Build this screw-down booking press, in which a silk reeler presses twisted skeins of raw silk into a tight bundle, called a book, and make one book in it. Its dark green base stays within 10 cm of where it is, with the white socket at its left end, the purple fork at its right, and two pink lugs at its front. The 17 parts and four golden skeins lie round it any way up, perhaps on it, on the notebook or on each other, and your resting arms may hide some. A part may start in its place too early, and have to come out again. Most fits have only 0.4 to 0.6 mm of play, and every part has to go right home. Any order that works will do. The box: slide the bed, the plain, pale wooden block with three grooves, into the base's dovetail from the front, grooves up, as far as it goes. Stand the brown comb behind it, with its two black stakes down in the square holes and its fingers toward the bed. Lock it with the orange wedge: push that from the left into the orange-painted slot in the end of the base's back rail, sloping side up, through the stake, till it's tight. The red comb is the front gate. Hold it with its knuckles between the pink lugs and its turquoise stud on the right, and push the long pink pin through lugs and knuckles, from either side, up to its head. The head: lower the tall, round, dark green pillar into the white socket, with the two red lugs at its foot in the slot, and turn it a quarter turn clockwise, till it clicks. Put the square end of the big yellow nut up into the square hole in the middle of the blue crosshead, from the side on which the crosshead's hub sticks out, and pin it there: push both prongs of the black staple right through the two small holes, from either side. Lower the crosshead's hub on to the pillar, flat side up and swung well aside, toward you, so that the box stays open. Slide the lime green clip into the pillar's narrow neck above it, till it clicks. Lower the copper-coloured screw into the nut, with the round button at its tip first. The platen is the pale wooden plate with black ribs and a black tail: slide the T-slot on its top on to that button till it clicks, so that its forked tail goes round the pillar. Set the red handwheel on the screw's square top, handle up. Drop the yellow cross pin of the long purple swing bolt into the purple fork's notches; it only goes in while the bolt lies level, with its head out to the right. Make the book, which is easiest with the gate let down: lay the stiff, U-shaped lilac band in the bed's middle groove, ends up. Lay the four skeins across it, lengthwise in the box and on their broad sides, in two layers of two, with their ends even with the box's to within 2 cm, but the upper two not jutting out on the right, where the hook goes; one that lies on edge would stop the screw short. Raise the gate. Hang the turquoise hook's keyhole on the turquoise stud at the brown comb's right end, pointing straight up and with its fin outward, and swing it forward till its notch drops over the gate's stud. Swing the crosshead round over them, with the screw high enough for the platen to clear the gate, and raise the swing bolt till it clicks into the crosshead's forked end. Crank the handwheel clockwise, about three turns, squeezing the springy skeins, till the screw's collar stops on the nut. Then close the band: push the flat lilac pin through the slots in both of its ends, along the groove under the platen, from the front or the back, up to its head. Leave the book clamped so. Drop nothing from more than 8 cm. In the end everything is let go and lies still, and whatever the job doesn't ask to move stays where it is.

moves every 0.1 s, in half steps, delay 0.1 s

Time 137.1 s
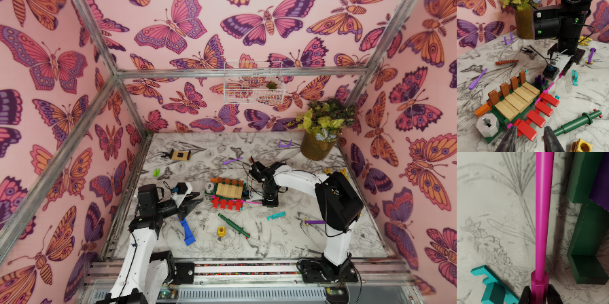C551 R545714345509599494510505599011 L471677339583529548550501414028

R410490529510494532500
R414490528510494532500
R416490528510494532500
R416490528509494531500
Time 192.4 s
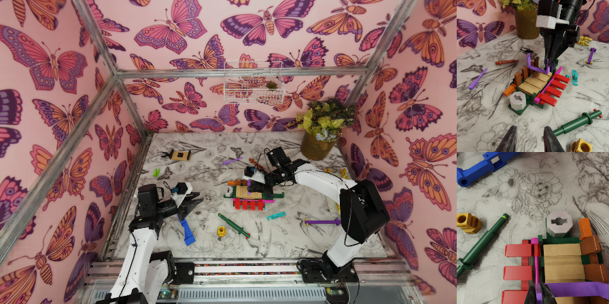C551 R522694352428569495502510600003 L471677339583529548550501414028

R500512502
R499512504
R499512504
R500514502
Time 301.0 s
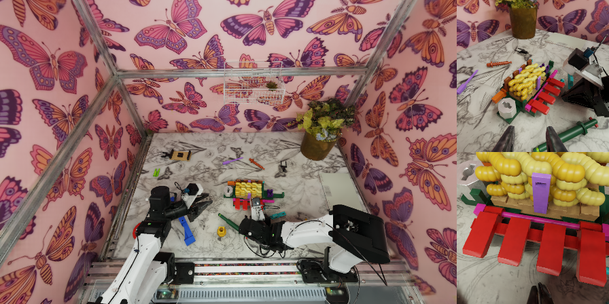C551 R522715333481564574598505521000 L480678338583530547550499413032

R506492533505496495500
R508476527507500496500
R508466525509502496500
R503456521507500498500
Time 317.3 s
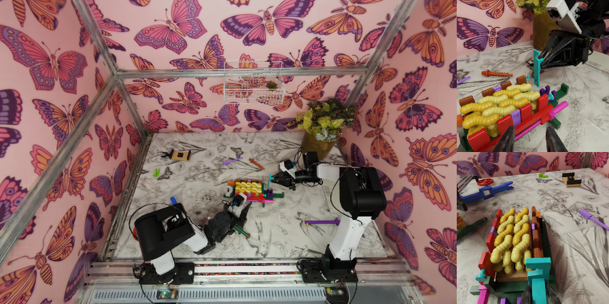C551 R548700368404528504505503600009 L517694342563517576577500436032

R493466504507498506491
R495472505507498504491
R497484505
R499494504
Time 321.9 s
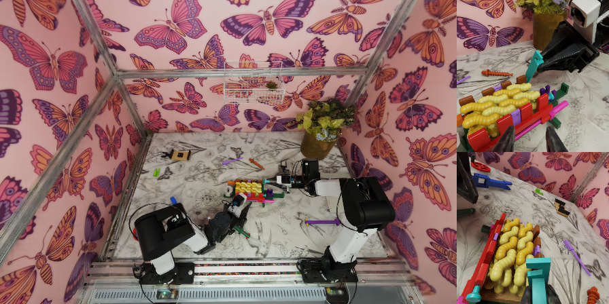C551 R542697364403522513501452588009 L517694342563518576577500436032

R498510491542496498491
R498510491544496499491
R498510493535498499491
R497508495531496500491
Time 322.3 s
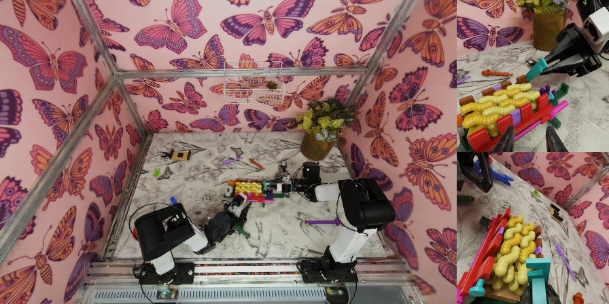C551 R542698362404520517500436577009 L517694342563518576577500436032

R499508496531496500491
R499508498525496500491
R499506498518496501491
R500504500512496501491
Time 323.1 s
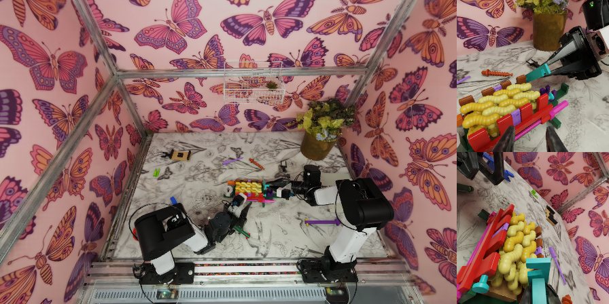C551 R542699362404519519499426568009 L517694342563518576577500436032

hold
hold
hold
hold
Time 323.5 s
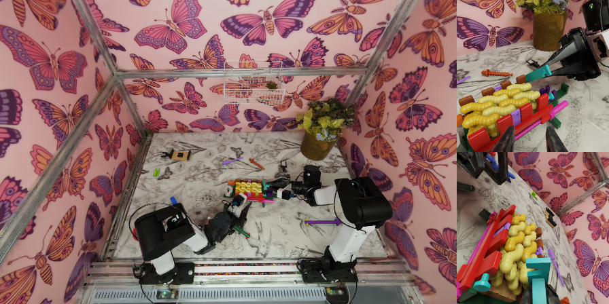C551 R542699362403518518498425566009 L517694342563518576577500436032

hold
R500500502498496500491
R501500502498492500491
R501500502496492499491
hold
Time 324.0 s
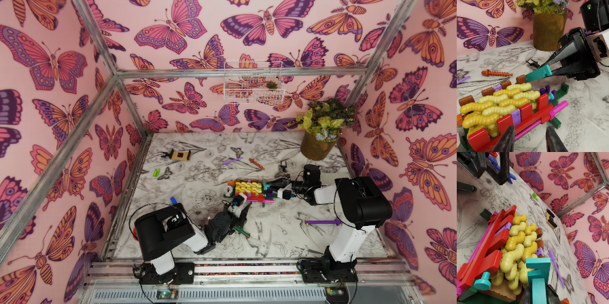C551 R542699362403518516497425566009 L517694342563518576577500436032

hold
hold
hold
hold
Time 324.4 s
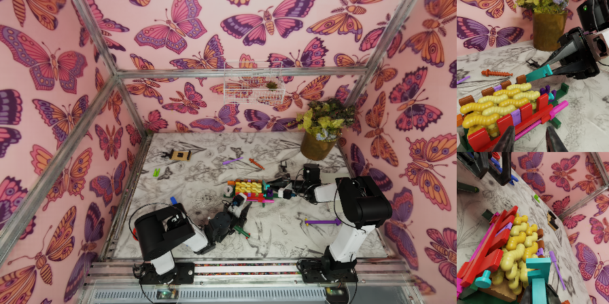C551 R542699362403518514496425565009 L517694342563518576577500436032

hold
hold
hold
hold
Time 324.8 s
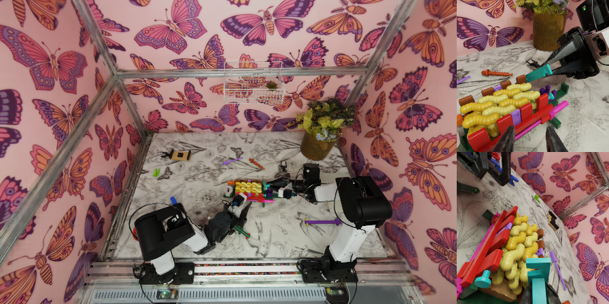C551 R542699362403518514496425566009 L517694342563518576577500436032

R498502501500502500521
R498502500500502500521
R498502501500502500517
R502502500
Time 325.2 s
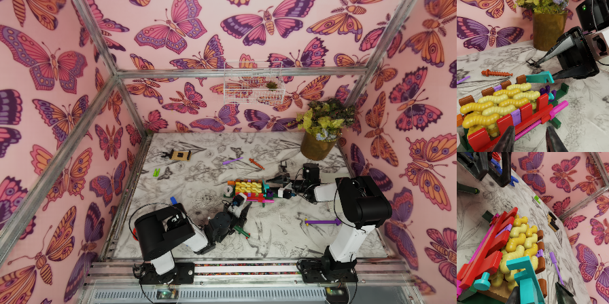C551 R542699362402518513495425565029 L517694342563518576577500436032

R504504501
R504506501
R503514495
R502522490
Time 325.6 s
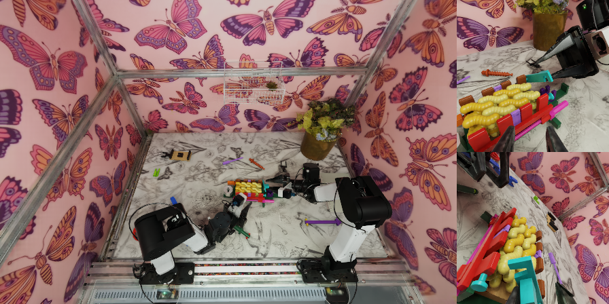C551 R541698362402517514496424565029 L517694342563518576577500436032

R502528486
R501528488
R500518492
R499516496
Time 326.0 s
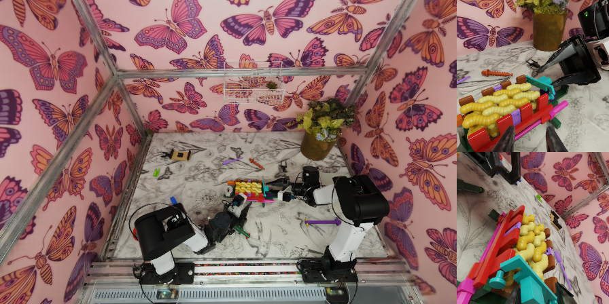C551 R542702360403518514496426567029 L517694342563518576577500436032

R499516496
R499518496
R499520496
R499518496
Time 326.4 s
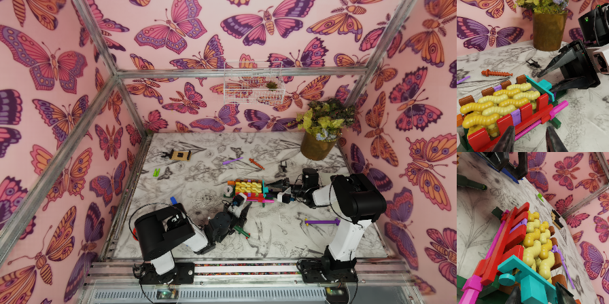C551 R542704360403518514496425566029 L517694342563518576577500436032

R499520496
R499514496
R499514498
R499516496
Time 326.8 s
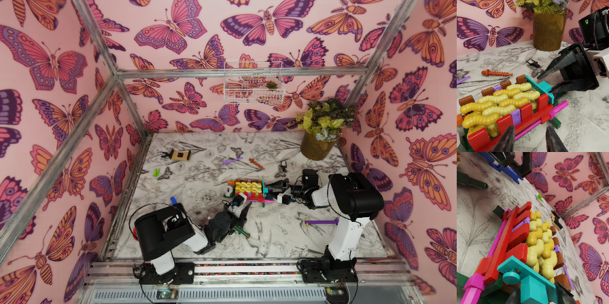C551 R542705360402516514496424564029 L517694342563518576577500436032

R499516496495502497500
R499516496495502497500
R499516496495502497500
R499516496495502497500
R499516496495502497500
R499514496495500497500
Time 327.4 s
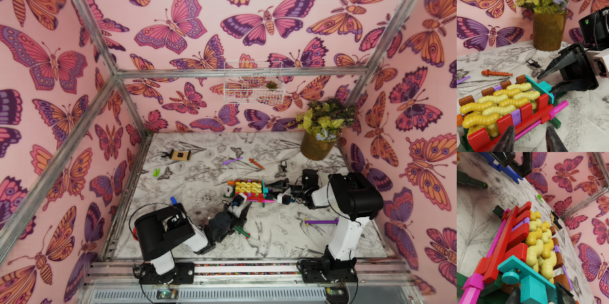C551 R542705360402516514496423564029 L517694342563518576577500436032

R499506496494500499500
R499496496492500498500
R500488500492500498500
R501482502492500498500
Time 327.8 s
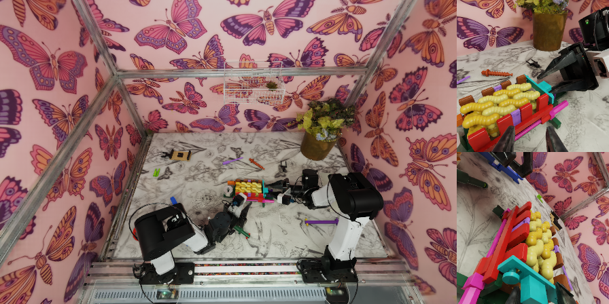C551 R542705360402517514496423564029 L517694342563518576577500436032

R500474506492500498500
R501468511
R500458515
R501444521507498504500
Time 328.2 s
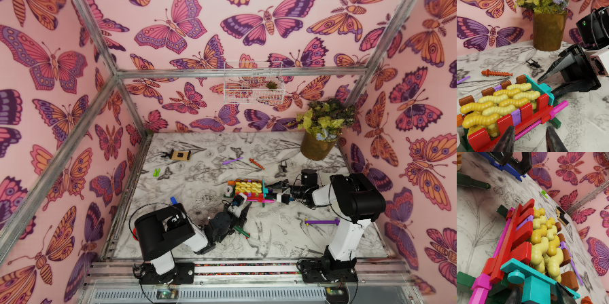C551 R542707359403520514495430571029 L517694342563518576577500436032

R501442521514498503500
R501444519520498503500
R502450517520498503500
R502454517520498503500
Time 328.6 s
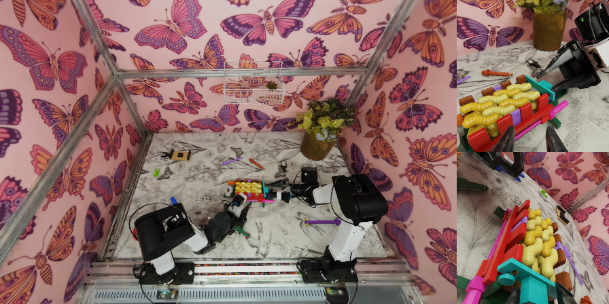C551 R542705360403521514495431572029 L517694342563518576577500436032

R502456515519498505500
R500454516519498505500
R500454516519498505500
R500458515517498504500
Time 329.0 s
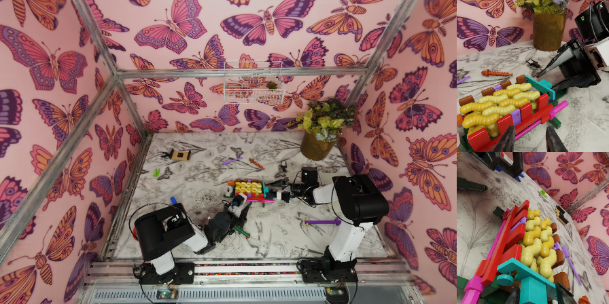C551 R542704360403521514495430571029 L517694342563518576577500436032

R502468509514496503500
R502486500505496503500
R501496496
R500502494
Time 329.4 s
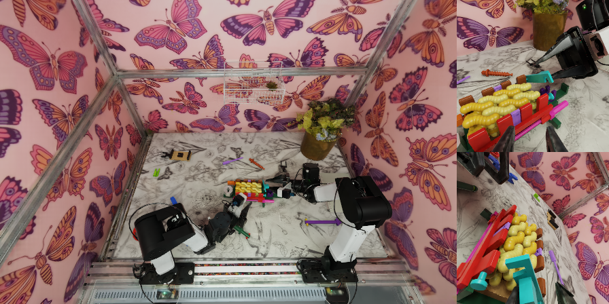C551 R541699362403519515495424565029 L517694342563518576577500436032

R499504496
R501504496
R500506498
R500506498
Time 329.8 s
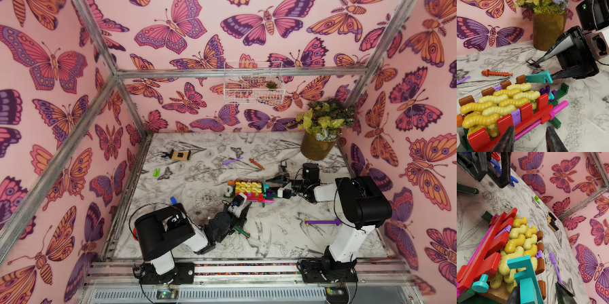C551 R541698362402518513495424565029 L517694342563518576577500436032

R500506500
R500506500
R500504500
R500504500
R500504500
R500504500
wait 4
R500502500500502500471
R500502500500502500471
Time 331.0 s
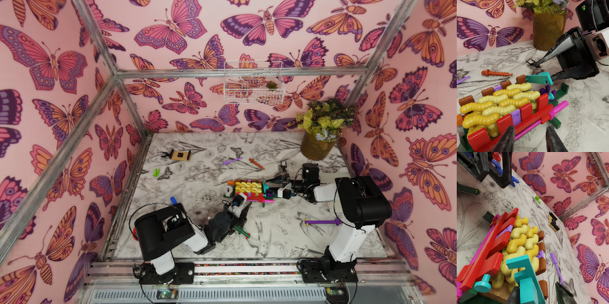C551 R541699362402518513495425566020 L517694342563518576577500436032

R500502500500502500489
R502502500498502500492
R502502500500502500492
R500502500500502500492
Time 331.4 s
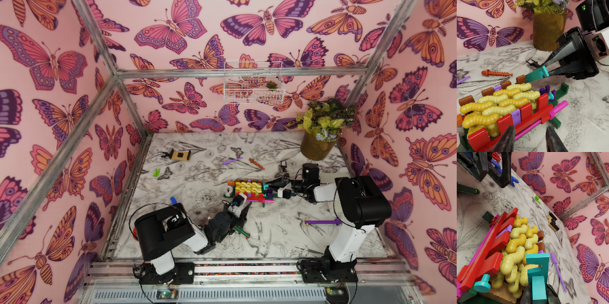C551 R541699362402518513495425566009 L517694342563518576577500436032

hold
hold
hold
hold
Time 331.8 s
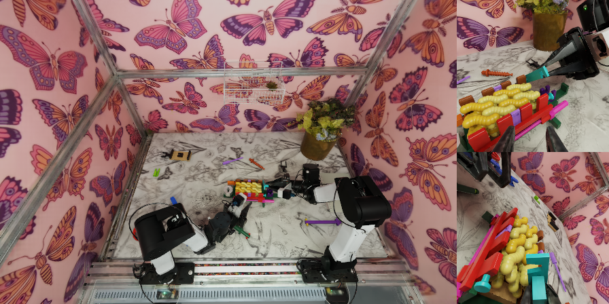C551 R541699362403517514496425566009 L517694342563518576577500436032

hold
R502502500500494498492
R504500501500490498492
R506500501498484500492
R506500501498482500492
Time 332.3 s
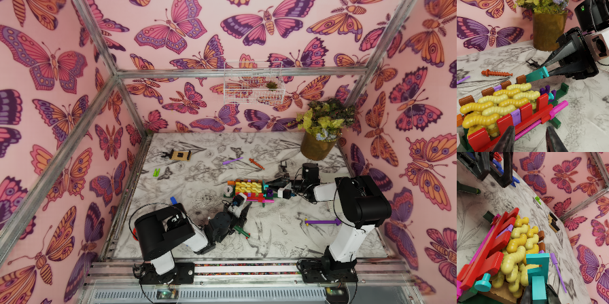C551 R541699362402518512494425565009 L517694342563518576577500436032

R506500501500484500492
R506502501500486498492
R504502501502490499492
R502502499502494499492
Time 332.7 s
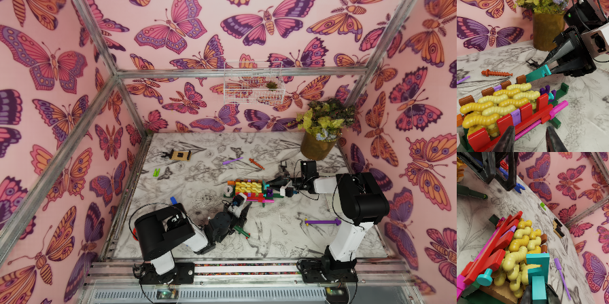C551 R542699362402517503489426567009 L517694342563518576577500436032

hold
hold
hold
hold
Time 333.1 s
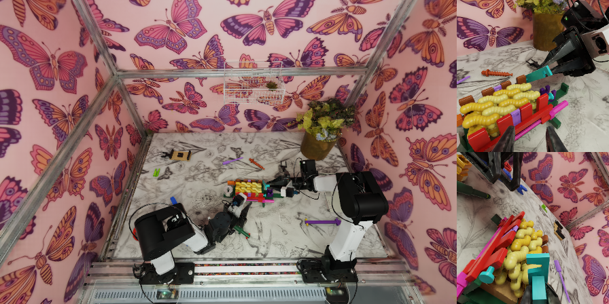C551 R542699362402518502488424564009 L517694342563518576577500436032

hold
hold
hold
hold
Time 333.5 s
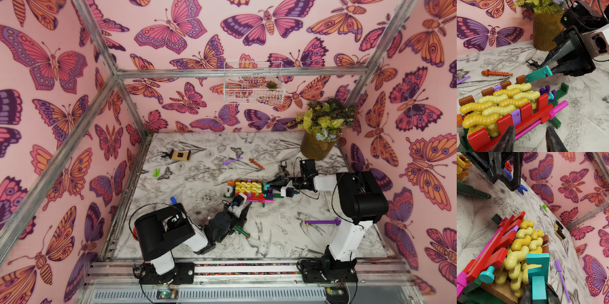C551 R542699362402518502487425564009 L517694342563518576577500436032

R501500502500496500492
R503500503500492500492
R503500503500492500492
hold
R500502498505498497492
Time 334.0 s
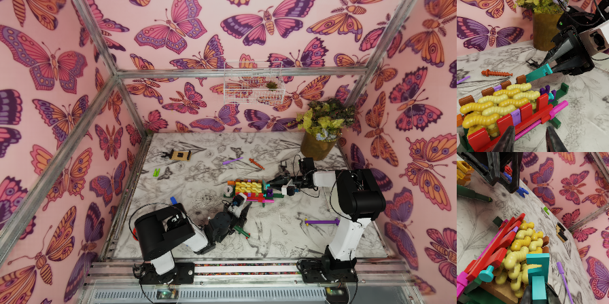C551 R542699363401517498486426566009 L517694342563518576577500436032

hold
hold
hold
hold
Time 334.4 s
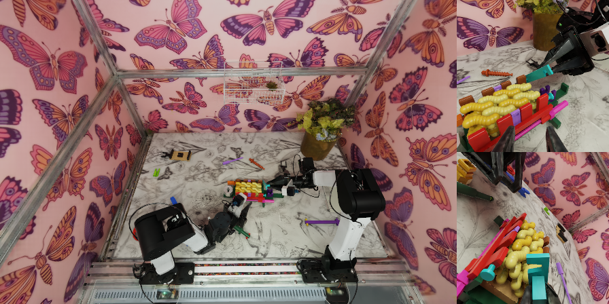C551 R542699362402517498485425565009 L517694342563518576577500436032

R500500502500500498521
R500500502500500498521
R500498502500500500517
R500494500
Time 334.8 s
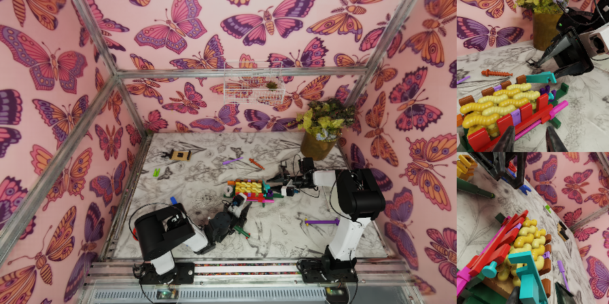C551 R543700363402520499484425565028 L517694342563518576577500436032

R500492500
R498492500
R498500493
R499508489
R498516483
R499524479
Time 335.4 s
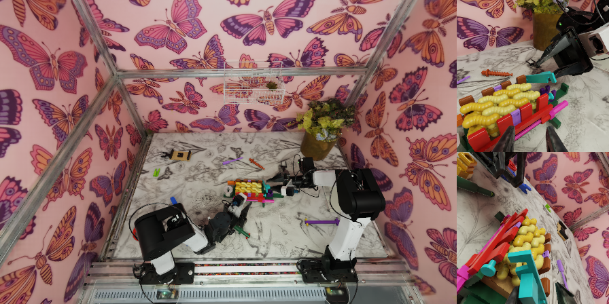C551 R543700363402520499484424564029 L517694342563518576577500436032

R497530479
R498528483
R498522485
R499520487
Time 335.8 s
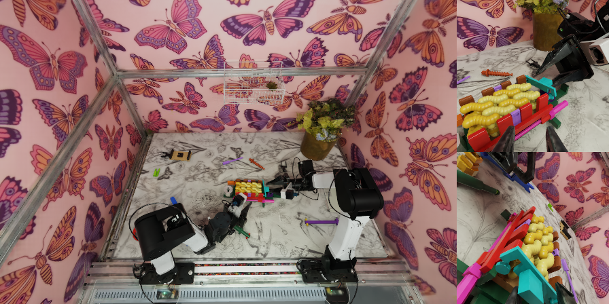C551 R543704362402520499484425564029 L517694342563518576577500436032

R499520487
R499522487
R500518485
R500512485
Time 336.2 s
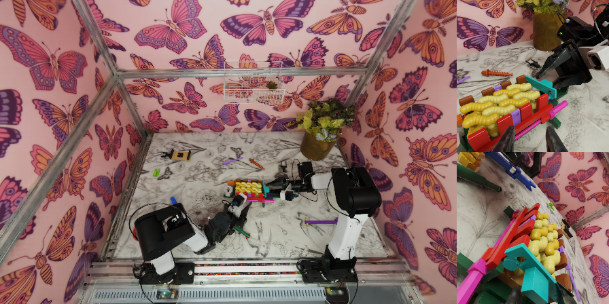C551 R543706362402520500484424563029 L517694342563518576577500436032

R499506487
R499504487
R500504485495498503500
R500504485495498503500
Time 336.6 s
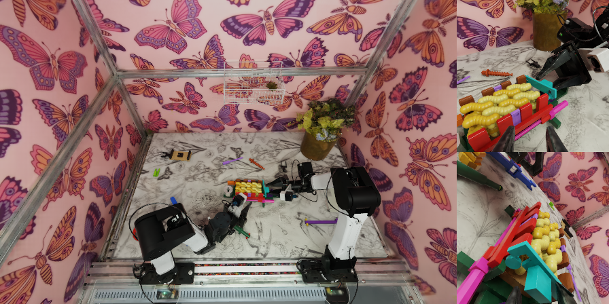C551 R543707362402520500484424563029 L517694342563518576577500436032

R499504487
R501504490
R500504492
R500504494
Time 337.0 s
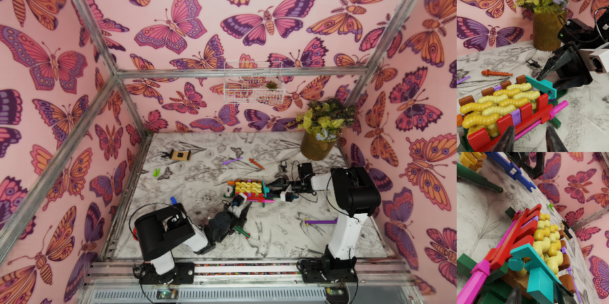C551 R543707361402518499485424563029 L517694342563518576577500436032

R500506494
R499506496
R501506496
R501506496
R499506496
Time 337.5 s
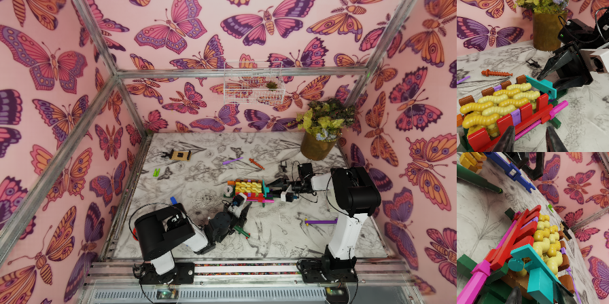C551 R543706361402518499486423562029 L517694342563518576577500436032

R499506496
R501506496
R501506496
R501506496
R501506496
R501498496
R500488498
R502482500
R500474506494500499500
R501468511
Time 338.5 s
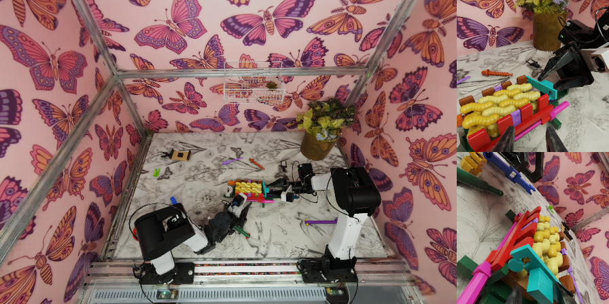C551 R543706360401517498486425565029 L517694342563518576577500436032

R502460517
R501454521502502499500
R502448525507502498500
R502446532517502498500
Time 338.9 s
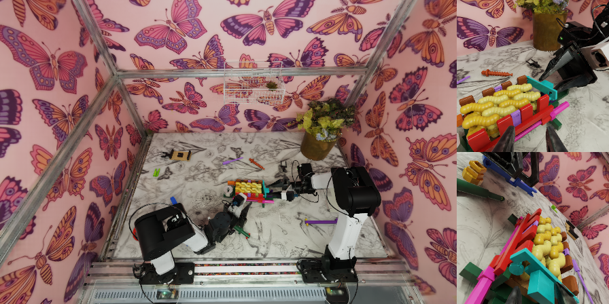C551 R543706358402517496485433573029 L517694342563518576577500436032

R502446533527502499500
R502452532529502499500
R500456531529502499500
R501458529529502499500
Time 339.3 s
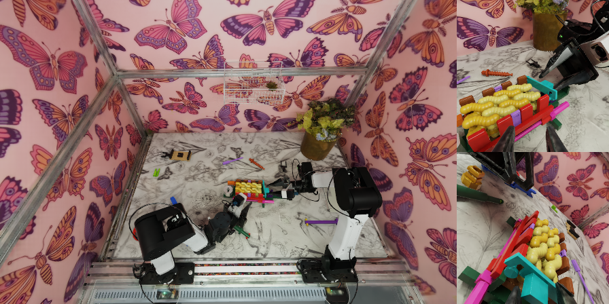C551 R543704359402518496485433573029 L517694342563518576577500436032

R501458529529502499500
R501458529529502499500
R501464527525500500500
R500476523516500500500
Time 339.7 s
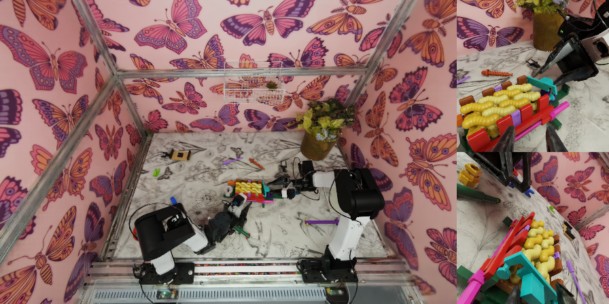C551 R543701360402518498485429569029 L517694342563518576577500436032

R500490515508500500500
R500498506
hold
R502500500498500500471
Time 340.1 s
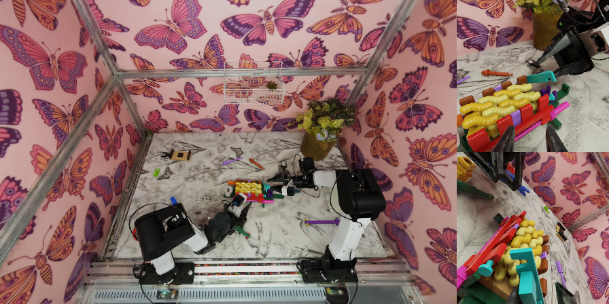C551 R543699363402518499485425564029 L517694342563518576577500436032

R502502500498500500471
R500502500498500500489
R501504496498500500491
R501504496500500500491
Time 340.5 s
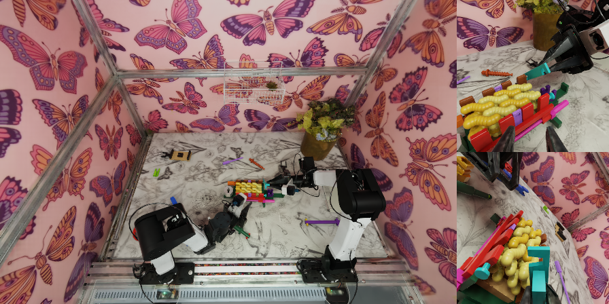C551 R543698363402518499486425565009 L517694342563518576577500436032

R501504496500500500491
R499504496
R499504496
R501504496
R501504496
R501504496
R499504496
R500504498
R500504498
hold
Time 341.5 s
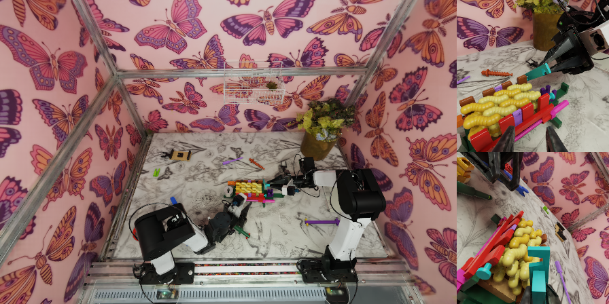C551 R543699363402518499486425565009 L517694342563518576577500436032

hold
R500502498500500498521
R500502500500500498521
R500502498500500498516
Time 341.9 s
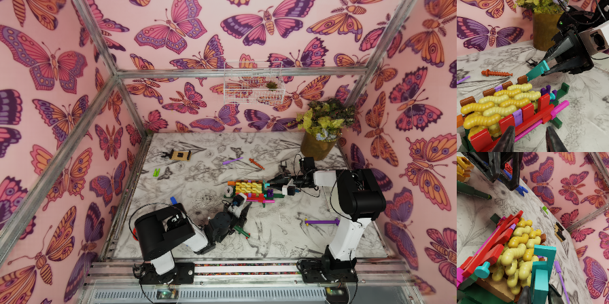C551 R544698364402517500486423563021 L517694342563518576577500436032

R493514486490496499500
R493506494494498500500
R495506495494498500500
R494512490494498500500
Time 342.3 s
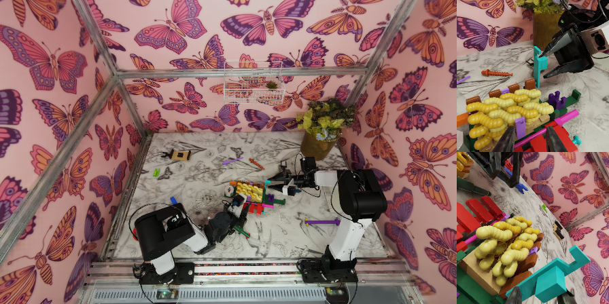C551 R544698364402518501486423562029 L517694342563518576577500436032

R495520486494498500500
R494528482
R495534480
R494532482494498500500
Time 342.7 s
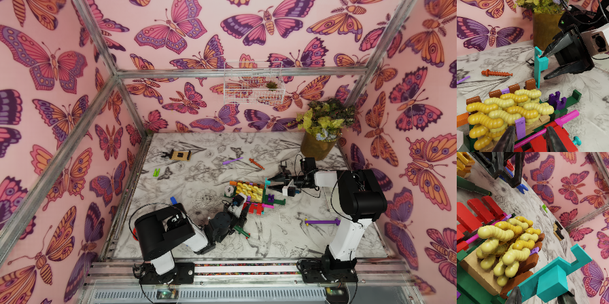C551 R544699363402518501486423562029 L517694342563518576577500436032

R496534484492498500500
R495532486492498500500
R496534484492498500500
R496538484492498498500
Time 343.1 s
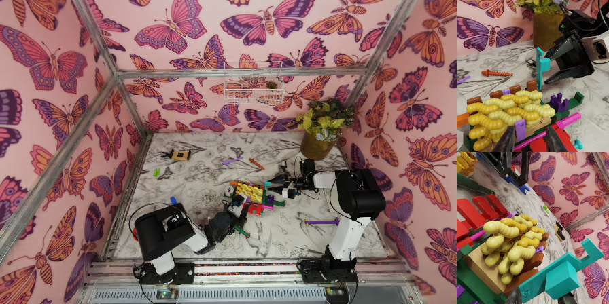C551 R544701362401517500487422561029 L517694342563518576577500436032

R496542484490500498500
R495544486491500496500
R497540487491500496500
R498518500
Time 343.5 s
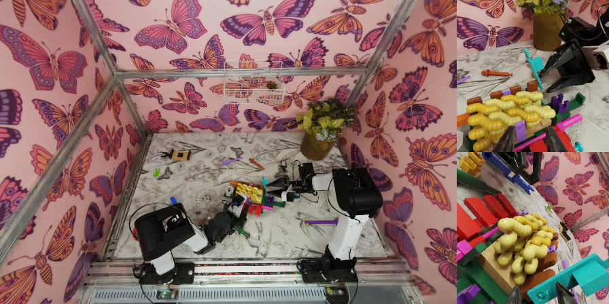C551 R543706360401517499486424563029 L517694342563518576577500436032

R502508509
R502508509
R504508507
R504508507
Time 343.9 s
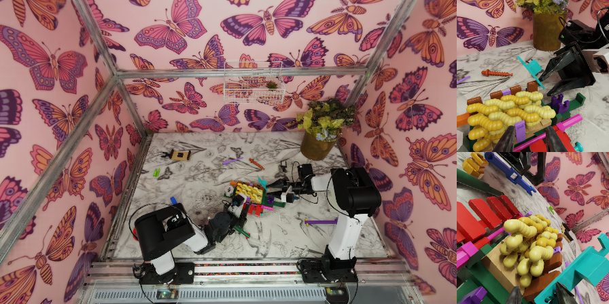C551 R543706359401517498486424564029 L517694342563518576577500436032

R502508507
R502506507
R502506507
R503506505
